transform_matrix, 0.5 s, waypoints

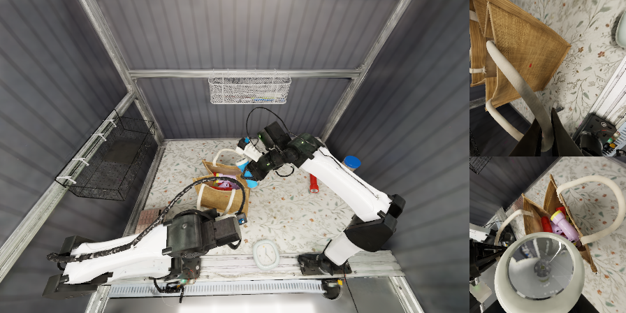R 269 12 295, 10 62 -78, 78 -54 -33, 33. L 130 129 214, 56 -9 -82, -81 -25 -53, 10. Camera -51 61 796, 63 -1 -78, -2 -100 0
right matrix: 0.622 0.777 0.097 0.269 0.576 -0.537 0.616 0.012 0.531 -0.327 -0.781 0.295; gripper: 0.033
left matrix: 0.156 -0.813 0.562 0.130 -0.964 -0.248 -0.091 0.129 0.213 -0.527 -0.822 0.214; gripper: 0.010

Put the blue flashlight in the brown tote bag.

right matrix: 0.196 0.977 0.089 0.282 0.617 -0.193 0.763 0.085 0.762 -0.095 -0.640 0.321; gripper: 0.000
left matrix: 0.152 -0.806 0.572 0.132 -0.963 -0.251 -0.098 0.128 0.223 -0.536 -0.814 0.216; gripper: 0.000
